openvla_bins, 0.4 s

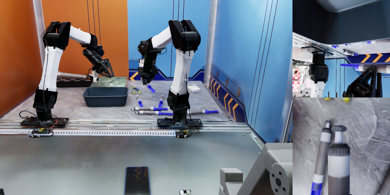R -1 -85 1323, -14 69 71, 94 -13 31, 18. L -196 -124 1304, 70 71 -9, 42 -30 86, 24. Camera 491, 0 -94 -34

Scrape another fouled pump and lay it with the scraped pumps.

96 139 117 140 75 118 0 128 128 128 128 128 128 0
